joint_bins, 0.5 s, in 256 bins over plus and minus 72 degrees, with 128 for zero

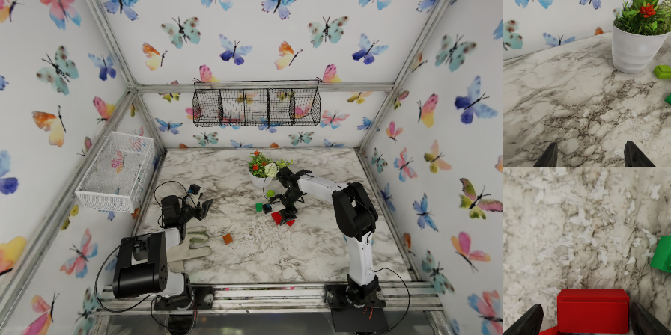R joints 30 122 87 -55 -24 -85, 306 -54 34, -20 36 -91, 91 41 -4, 79. L joints 9 84 22 35 37 16, 350 258 113, 80 -49 -35, -52 -85 0, 53. Camera -117 65 897, 63 -1 -78, -1 -100 0

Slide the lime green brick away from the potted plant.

128 129 128 129 128 127 224 128 128 128 128 128 128 145
